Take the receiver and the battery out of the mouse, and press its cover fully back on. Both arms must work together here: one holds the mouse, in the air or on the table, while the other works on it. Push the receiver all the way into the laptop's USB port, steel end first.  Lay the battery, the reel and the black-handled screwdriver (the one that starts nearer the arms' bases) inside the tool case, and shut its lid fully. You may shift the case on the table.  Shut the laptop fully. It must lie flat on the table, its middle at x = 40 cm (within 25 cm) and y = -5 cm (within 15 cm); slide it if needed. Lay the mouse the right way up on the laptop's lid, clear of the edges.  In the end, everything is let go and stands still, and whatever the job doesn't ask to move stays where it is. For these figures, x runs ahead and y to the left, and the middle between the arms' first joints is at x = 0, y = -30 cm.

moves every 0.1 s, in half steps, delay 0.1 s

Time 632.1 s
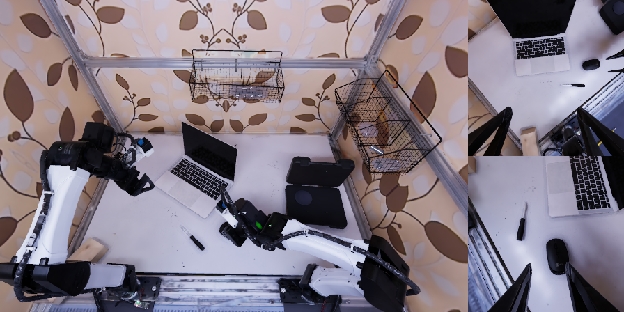C550 R488696323446579530557508582047 L428650351529589534576499435093

R410560479475530457500
R412578486479538452500
R429570486489530462500
R449554488496520472500
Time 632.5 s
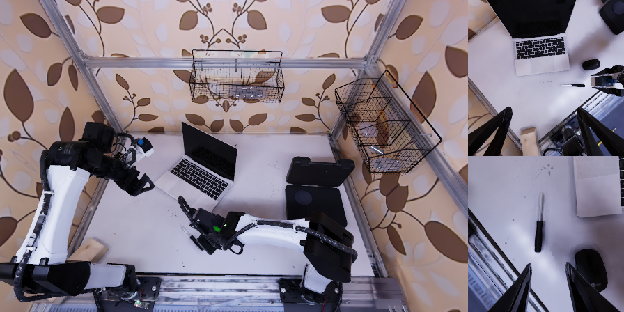C550 R469709320466592522565505576047 L428650351529589534576499435093

R482522495501514483500
R497500503503510491500
R506492505504510493500
R507492504504508493500
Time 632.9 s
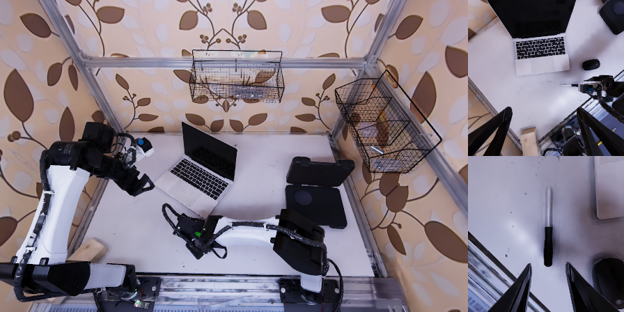C550 R466713318472593522568503574047 L428650351529589534576499435093

R507492504505506494500
R506494505505506494500
R507496502503504495500
R504496501
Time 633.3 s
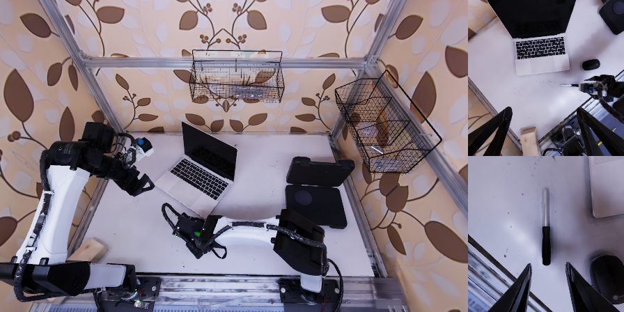C550 R467712319473593524569501572047 L428650351529589534576499435093

hold
hold
hold
hold
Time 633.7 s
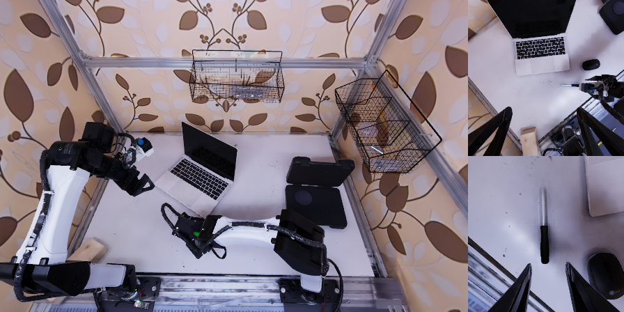C550 R467711319475594525570500571047 L428650351529589534576499435093

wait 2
R492520500
R485534500
R481540499
R482536503
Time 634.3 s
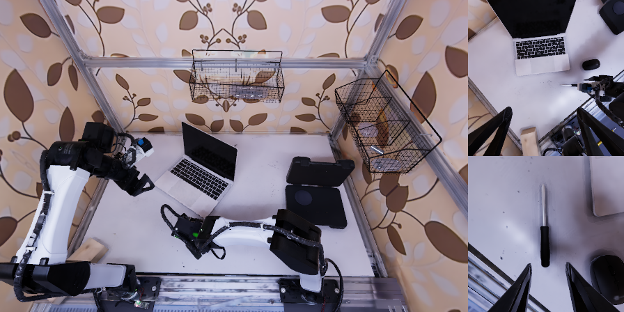C550 R466716319476594524570499572047 L428650351529589534576499435093

R483528507
R484522509
R486520510
R490516509
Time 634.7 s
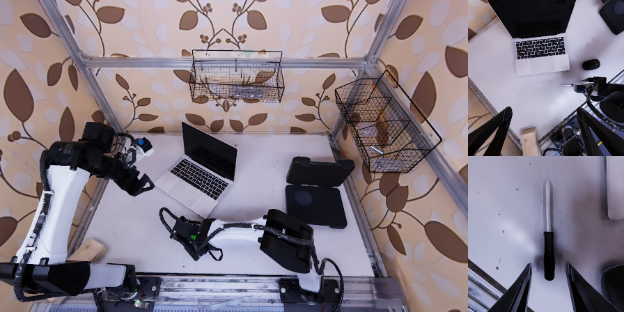C550 R464720319476594524570499572047 L428650351529589534576499435093

R492516509
R492514509
R495518510
R497514509
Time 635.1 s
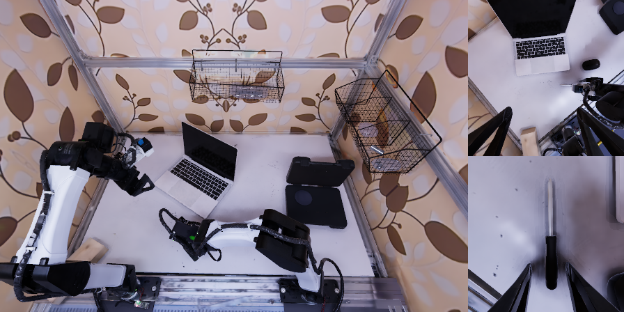C550 R463722320475594524570500572047 L428650351529589534576499435093

R500510506
R501510504
R504510505
R504510505
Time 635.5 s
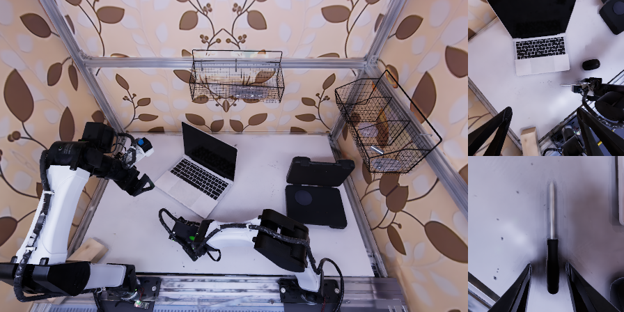C550 R462722320474594525570500572047 L428650351529589534576499435093

R506510505
R505510503
R507510502
R508510500
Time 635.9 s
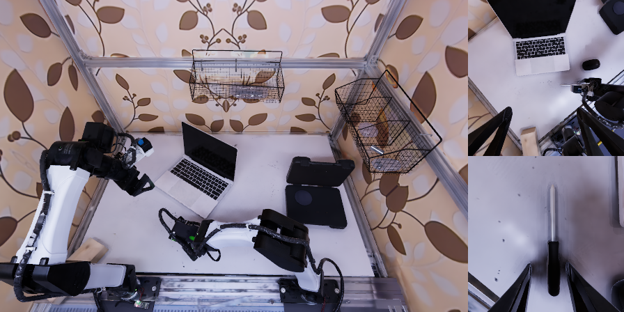C550 R462722320473593525570501572047 L428650351529589534576499435093

R510508499
R510510499
R510510499
R510510497
R510508497499498496495
R510508497499498496495
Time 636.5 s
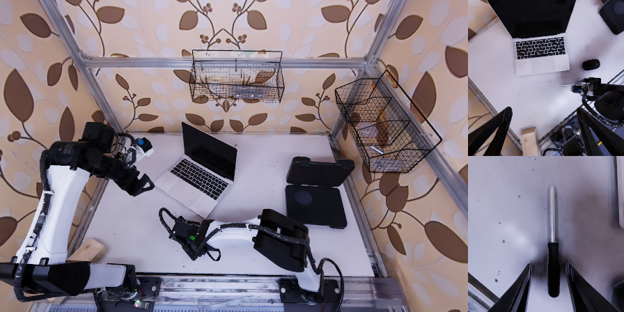C550 R461722320473593525570501572045 L428650351529589534576499435093

R512508497499498496493
R512508497499498496493
R512508497498498494493
R513510496496500495493
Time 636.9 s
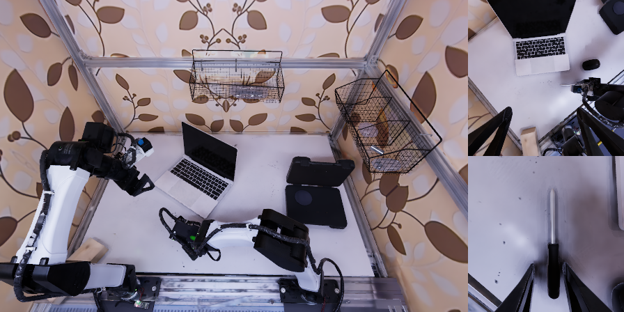C550 R461722321472592526569501572036 L428650351529589534576499435093

R513508496496500495493
R513508494496500495493
R513508494496500495493
R511508495496500495493
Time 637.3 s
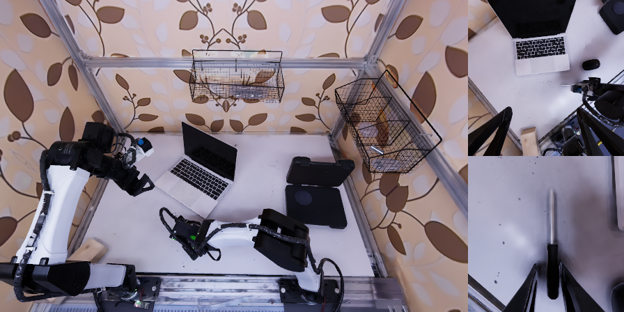C550 R461722321472592526569501572026 L428650351529589534576499435093

R510508493496500495493
R510508493496498495493
R508508493496498495493
R508508493498500494493
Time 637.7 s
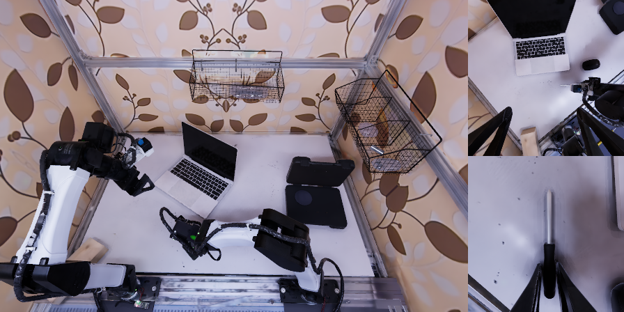C550 R461722321472592525569501572017 L428650351529589534576499435093

R508508493499500496493
R509508495499500496495
R509508495499500496495
R509508495499500496506
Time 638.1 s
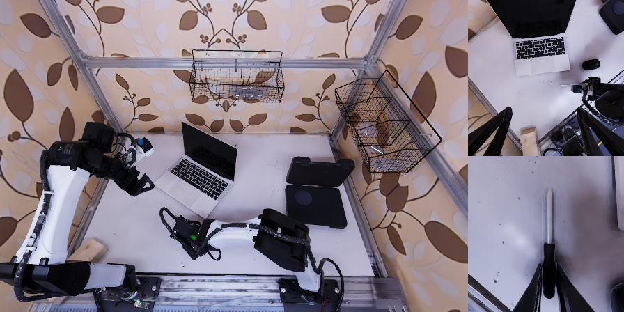C550 R461722321472592525569501572016 L428650351529589534576499435093

R509508495
R509508495
R509508495
R509508495
R508508493
R509508495
R509508495
R509508495
R509508495
R509508495
R509508495
R509508495
R511480495498500494500
R515454494498500492500
R521420502496504495500
R521386515498510499500
R545376553501530510500
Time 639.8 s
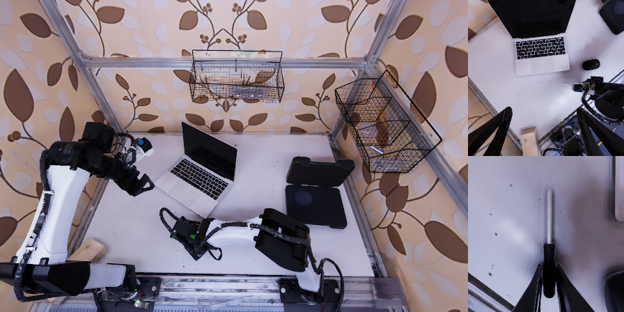C550 R468721320482596521570497571016 L428650351529589534576499435093

R560372591506546521500
R590386607509560522500
R610408603508566521500
R622424587508568519500
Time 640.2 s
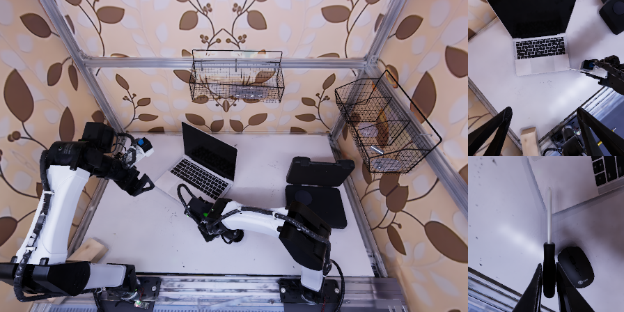C550 R485708335486596525587500550016 L428650351529589534576499435093

R626428579510568518500
R629426568514570519500
R633428563516572520500
R639434546518574518500
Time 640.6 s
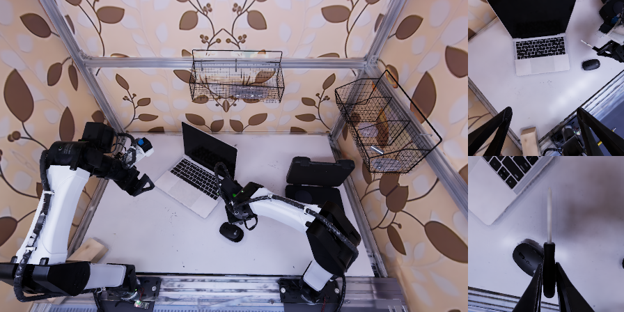C550 R510704344494596527599502516016 L428650351529589534576499435093

R645438538519576515500
R647446523521578515500
R650450514523582514500
R649460518527586513500
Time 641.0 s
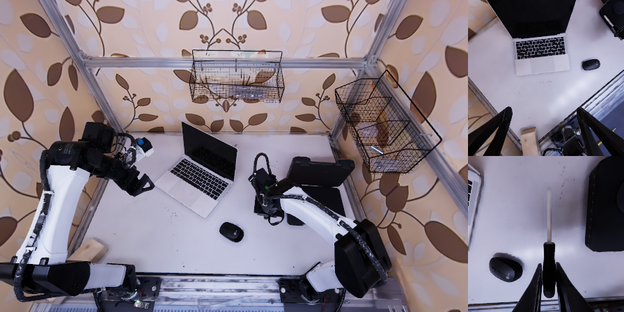C550 R537701345502596529597506475016 L428650351529589534576499435093

R646466530529590512500
R649480544529592508500
R654488554529594506500
R642492562532578503500
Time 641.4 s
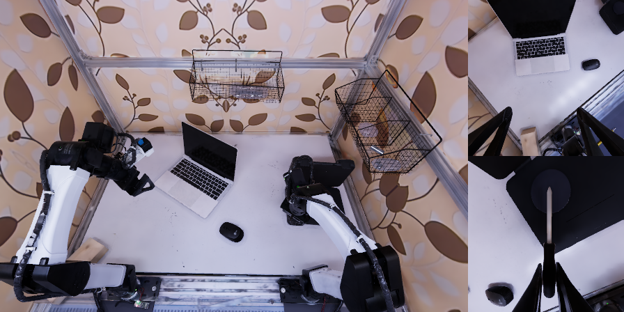C550 R564703344513595527572509432016 L428650351529589534576499435093

R631496568531560499500
R605500573530534495500
R587502581529516493500
R566504589527506494500
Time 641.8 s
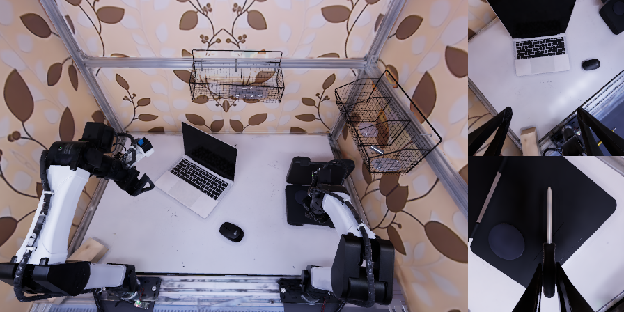C550 R583709347521595523549510414016 L428650351529589534576499435093

R555504592527500494500
R539502589527498492500
R528496588529498491500
R522506573525498493500
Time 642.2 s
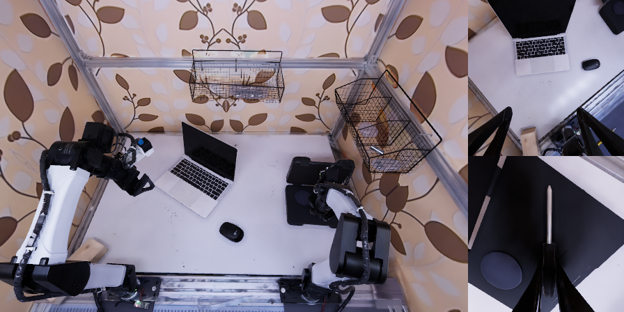C550 R588713353521595525549512414016 L428650351529589534576499435093

R516518560521498494500
R500500500500500500500
R500500500
R498486494
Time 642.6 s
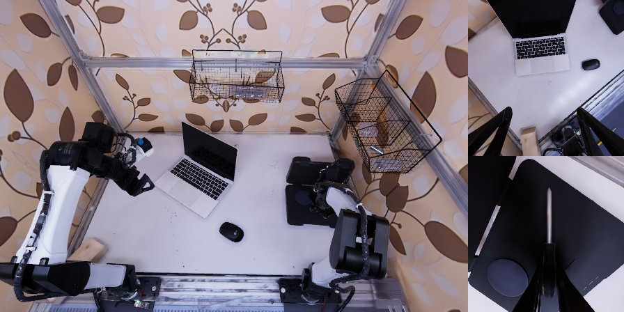C550 R589714355522594526549513414017 L428650351529589534576499435093

R498486494
R498486494
R498486494
R501482502502500499500
R503476512506500498500
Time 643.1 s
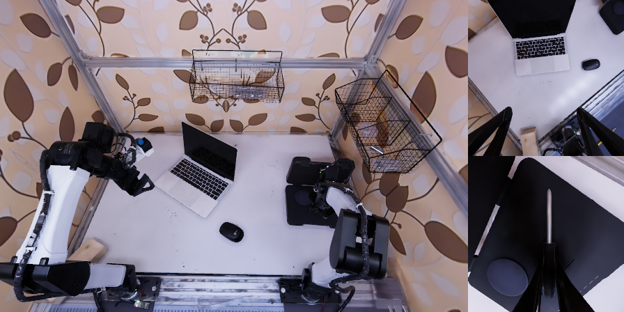C550 R589714354521595525549512414016 L428650351529589534576499435093

R506480521511500495500
R509484529517500493500
R509484531517500493500
R511490530517500493500
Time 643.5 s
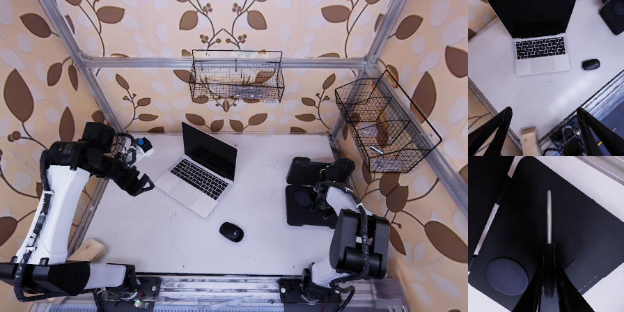C550 R589714354521595525549512414016 L428650351529589534576499435093

R510494528517500493500
R510496528515500494500
R508502527515500494500
R508508527513500494500
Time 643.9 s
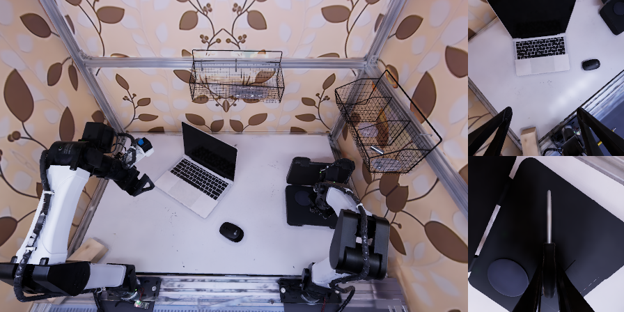C550 R589714355521594526549513414016 L428650351529589534576499435093

R509510524513500494500
R509510522511500495500
R508508519509500495500
R507508517507500496500
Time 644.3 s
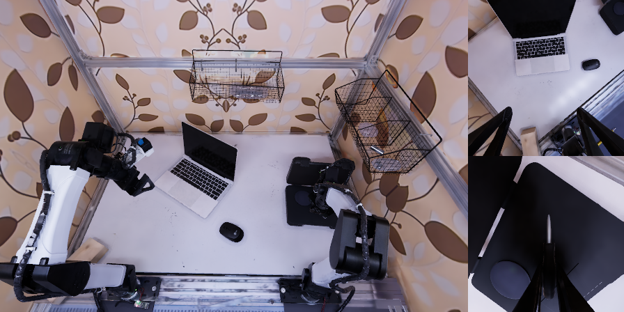C550 R589714356521593529549515414017 L428650351529589534576499435093

R506508515507500496500
R506508515507500496500
R506506515507500496500
R506506513507500496500
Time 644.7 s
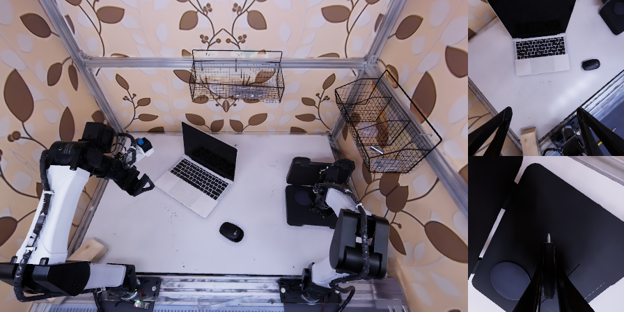C550 R589715356522593530549516414017 L428650351529589534576499435093

R505506511505500496500
R505500509
R504496505
R504492505
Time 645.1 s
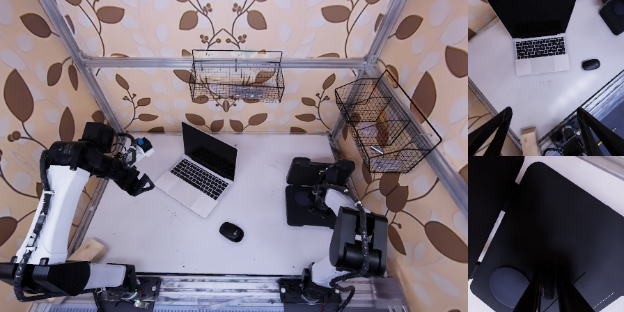C550 R589717357522593530549516414017 L428650351529589534576499435093

R504488507
R504490507
R506490505
R506490505
R506490505
R504490505
R502492506
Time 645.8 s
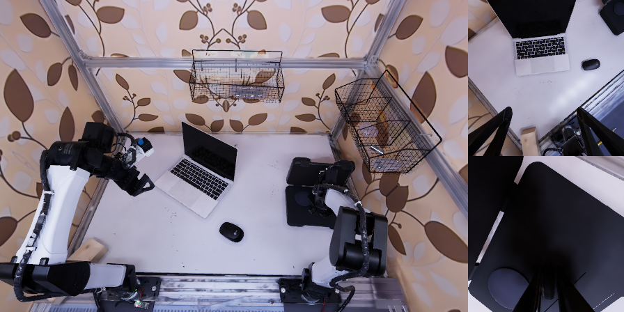C550 R590716357523593530549516414017 L428650351529589534576499435093

R502492506
R502494506
R502494506
R499496504
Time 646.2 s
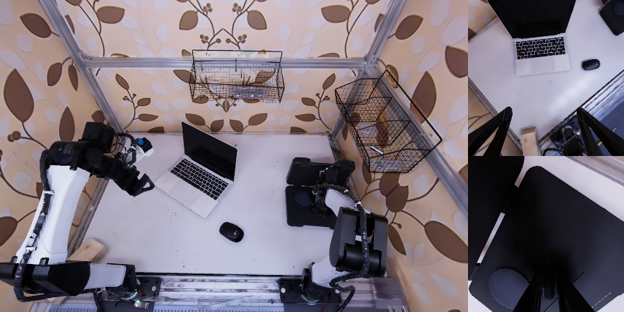C550 R590716357523592530549516414017 L428650351529589534576499435093

R499496504
R499496504502500501514
R499496504502500501509
R498498507502500499505
R498498507
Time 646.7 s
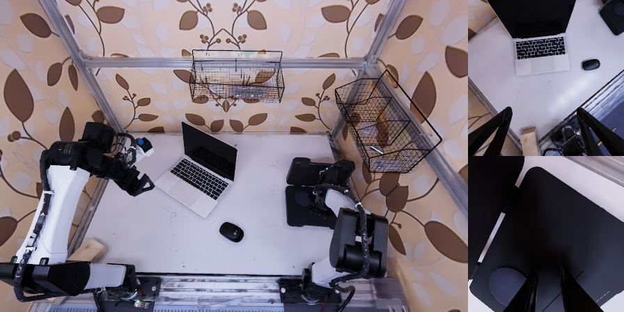C550 R590716357523592530549516414026 L428650351529589534576499435093

R500498506
R502498506
R502498506
R502498506
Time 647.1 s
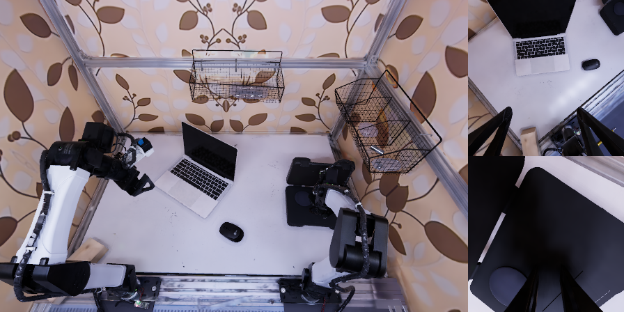C550 R590716357523592531549516414026 L428650351529589534576499435093

R501500504
hold
hold
hold
hold
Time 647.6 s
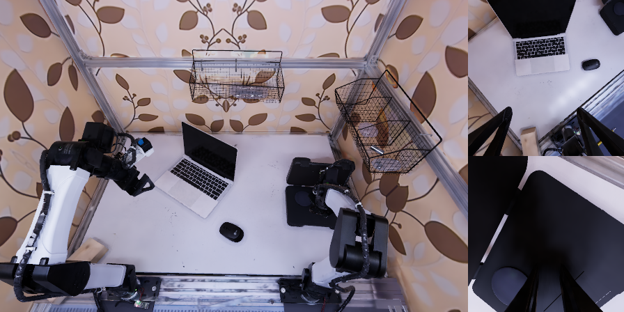C550 R590715358524592531549516414026 L428650351529589534576499435093

hold
hold
hold
R499486496 L529520514497516509487
R498470494497500503500 L557542529491532517487
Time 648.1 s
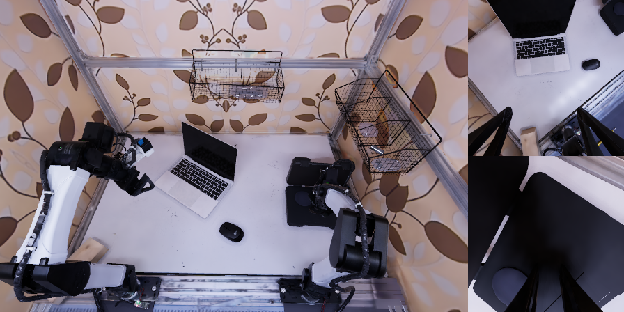C550 R590715358524592531549517414026 L428650351529590533576500435087

R490450472494502502500 L591570540488552529493
R480436447494504502500 L606584548488562537500
R439430422491492505500 L613586537495568541500
R402432410487480506500 L615584528500568542500
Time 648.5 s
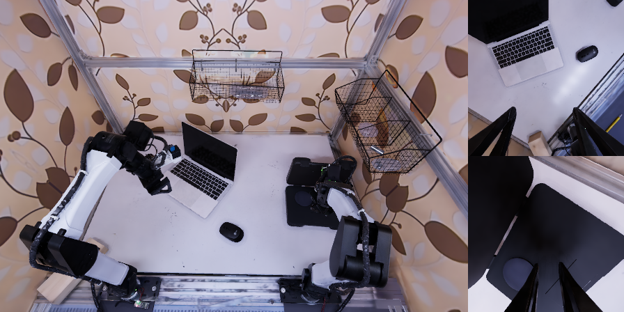C550 R588705355524591533549518415026 L447665355523596513550500414081

R387446415484440511538 L614584512504568541500
R394458419483408513538 L613586502503566539500
R409464427490388515521 L612588485505566538500
R409464431496374516500 L610590476504566536500
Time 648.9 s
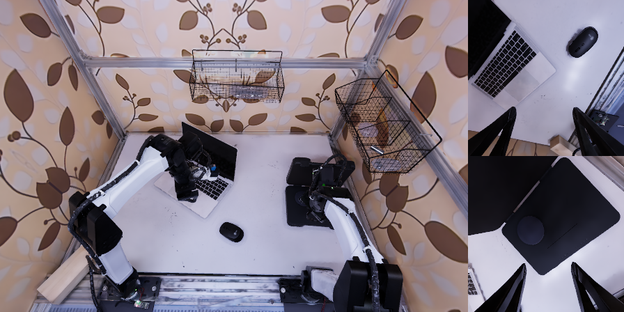C550 R572696346509592537575518436063 L469680353508600505514503401081

R405456434510368514500 L605590460506566536500
R403450435520364513500 L601590453506566536500
R402444435533364511500 L593592441508566535500
R401442433539366511500 L589594434508566535500
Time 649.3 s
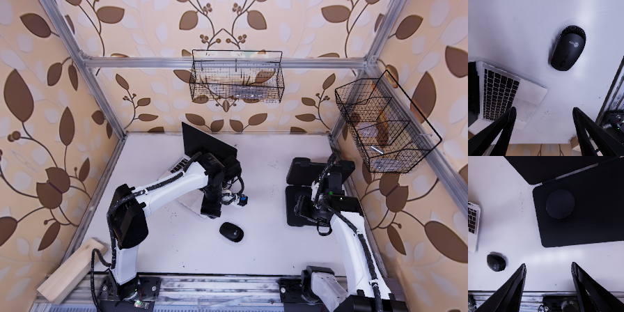C550 R560688338482589542597524491063 L488696342492600505477503403081

R400438432551370510500 L564576441507550529500
R402434429557374510500 L545556453504536522500
R403430427567378509500 L520526482504520513500
R403428425573382507500 L502508501504508507500
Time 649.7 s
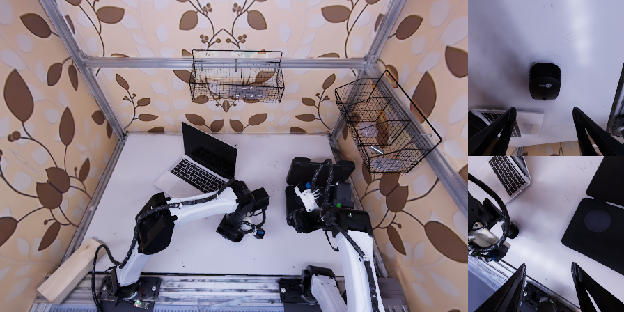C550 R548678329456577546584518551063 L498708330483598508454500411081

R424440441559412508500 L495500510504504505500
R448456457542444506500 L492502507502502506500
R467474474521468508500 L492502507502502506500
R475482480511480509500 L491502505502502506500
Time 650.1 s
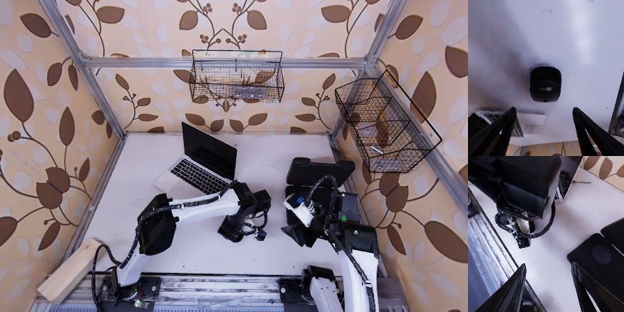C550 R540671322442567547563500578063 L499707331483598510454501411081

R479488485505486511500 L493502504502502506500
R481488487503490512500 L493502504
R482490489503492510500 L494502502
R482490489501492510500 L493504498
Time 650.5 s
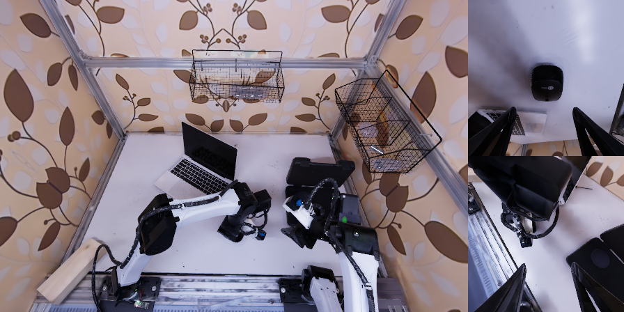C550 R540671322440565546561499579063 L499708332482598511453501412081

R485492490501494510500 L493502498
R489494493500496508500 L496500499
R494496495
hold
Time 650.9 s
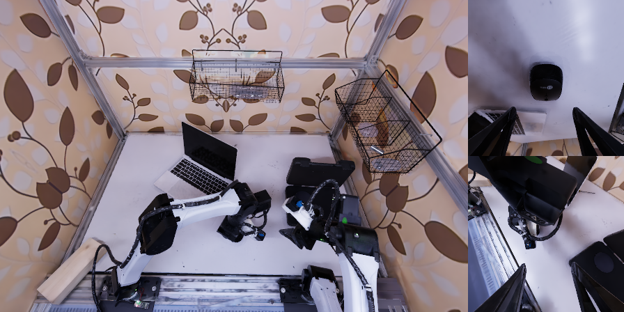C550 R538670320436563545558501581063 L498708331481598511453500412081

hold
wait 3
L498520499500494500500
L495536497500490500500
L493546498500486500500
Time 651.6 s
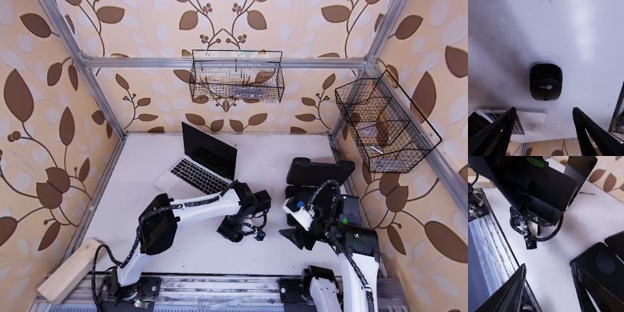C550 R538669320436562545558501581063 L497709331480597510453500412081

L498546501499488498500
L505540503501490496500
L509536502503494495500
L509532502503494495500
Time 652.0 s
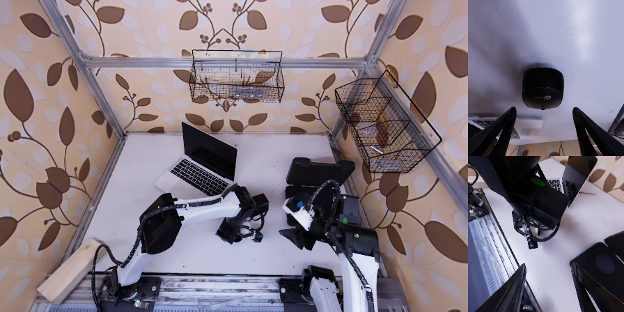C550 R538669320436562545558501581063 L496715331479597509456499410081

L508528500501496498500
L506526500
L504526499
L502526499
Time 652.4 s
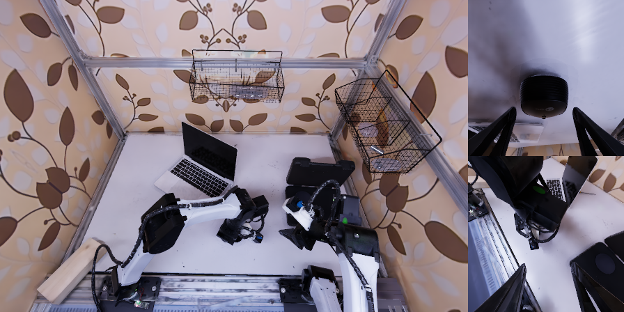C550 R538669320436562545558501581063 L496717332479597510456499410081

L502522499
L504516499
L504512499
L502510499
